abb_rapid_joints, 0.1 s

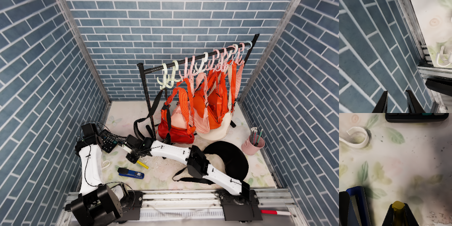R joints 69 154 143 -46 -4 7, 222 296 57, 12 53 -84, 90 -42 -13, 12. L joints 27 64 52 -55 -37 61, 166 503 188, 1 68 -74, -45 -66 -61, 27. Camera -124 72 881, 64 -2 -77, -2 -100 1
T_ROB_R: MoveAbsJ [69.4,154.2,143.2,-46.2,-4.3,6.8], vmax, fine, tool0;
T_ROB_R: g_MoveTo 12.2;
T_ROB_L: MoveAbsJ [26.5,63.9,52.4,-55.3,-36.9,61.4], vmax, fine, tool0;
T_ROB_L: g_MoveTo 27.1;

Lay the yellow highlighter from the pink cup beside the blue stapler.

T_ROB_R: MoveAbsJ [69.8,157.5,144.7,-45.0,-5.3,6.7], vmax, fine, tool0;
T_ROB_R: g_MoveTo 10.2;
T_ROB_L: g_MoveTo 27.9;
